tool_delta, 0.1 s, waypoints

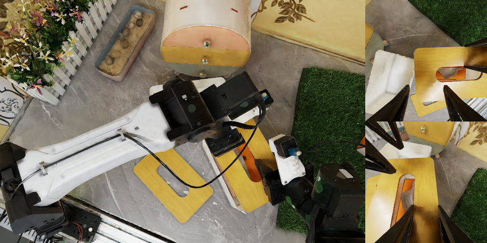R 189 594 88, -31 66 69, 91 1 41, 45. L 91 563 154, 37 92 13, 40 -3 -92, 63. Camera 742, -1 96 29, 100 1 0

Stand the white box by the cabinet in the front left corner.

R502500499500500500494 L467494475501500498494
